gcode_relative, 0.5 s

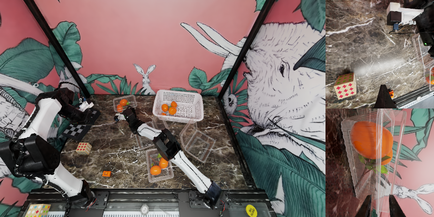R 554 177 57, 92 30 -25, 23 9 97, 26. L 340 331 187, 14 -33 -93, -6 -95 32, 0. Camera -52 -59 798, 64 -1 -77, 0 -100 1

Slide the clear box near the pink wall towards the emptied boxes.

T1 G91 G1 X4.8 Y-0.9 Z-1.6 A-0.1 B-0.3 C-0.2 S21.2
